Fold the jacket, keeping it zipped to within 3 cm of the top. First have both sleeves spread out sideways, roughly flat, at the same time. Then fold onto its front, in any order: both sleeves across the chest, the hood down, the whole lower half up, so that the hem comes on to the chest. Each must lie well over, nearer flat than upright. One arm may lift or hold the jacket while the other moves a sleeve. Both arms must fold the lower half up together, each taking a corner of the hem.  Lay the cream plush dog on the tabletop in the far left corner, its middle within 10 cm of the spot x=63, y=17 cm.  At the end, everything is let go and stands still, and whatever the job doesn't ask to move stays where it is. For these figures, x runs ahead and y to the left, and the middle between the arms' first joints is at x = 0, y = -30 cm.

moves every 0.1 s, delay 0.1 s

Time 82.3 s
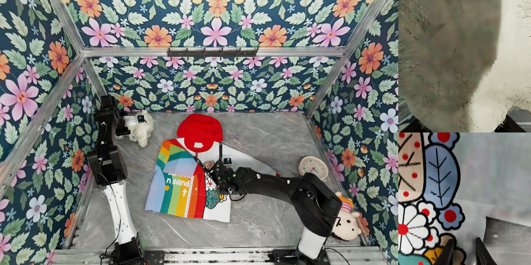C553 R532725345499593537600500502027 L408712422505588547517546413066

R498498499
R498498499
R499498500
R499498499 L500501500500500499530
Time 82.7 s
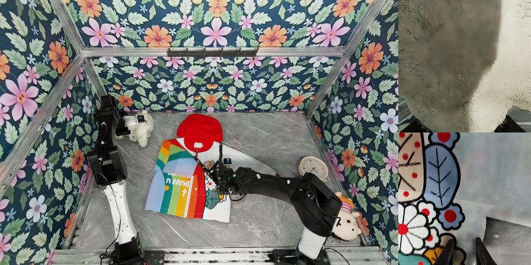C553 R531725345499593536600501502027 L407712422505588547517546413066

R499498500 L500501500500500499530
R499498500 L501500500500500499526
R500498500 L501492502
R500498500 L501488503503500500500
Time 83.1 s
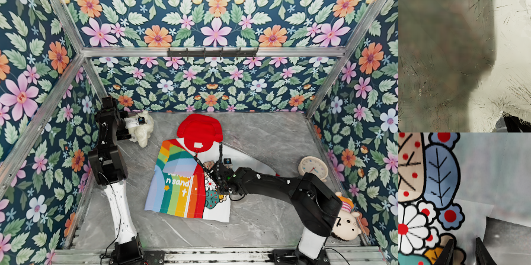C553 R531725345498593536600501502027 L408715421505590544517543411094

R500498500 L501488503503500500500
R500498500 L501488503503500500500
R500498500 L500489503503500500500
R500498500 L500489503503500500500
R500498500 L501489502503500500500
R500498500 L501489503503500500500
R500498501 L501490502503500500500
R500498501 L500490502
R500498501 L500491502
R500498501 L500493503
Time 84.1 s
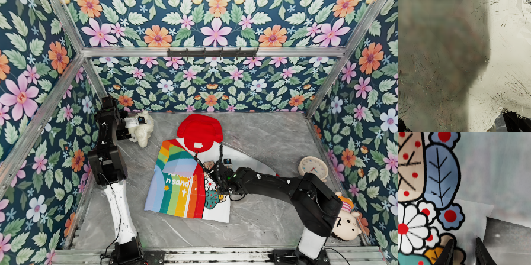C553 R531725345498593536600501503027 L408714421505589545517543412094

R500498501 L501498502
R500498501
R500498501
R499499501
